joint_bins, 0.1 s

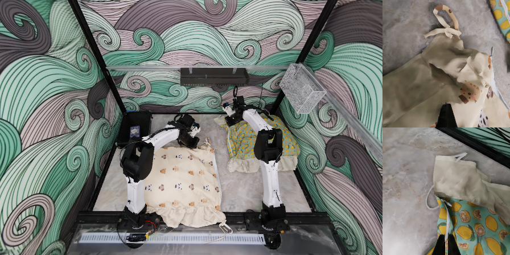R joints 9 138 124 -48 -7 -19, 571 -193 91, 45 20 -87, 48 -88 5, 5. L joints -30 113 88 -44 17 -5, 370 34 97, 16 -43 -89, -50 -81 30, 0. Camera -153 45 866, 66 1 -75, 1 -100 -1

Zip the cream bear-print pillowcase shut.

127 135 140 129 132 137 0 128 130 125 139 131 133 0
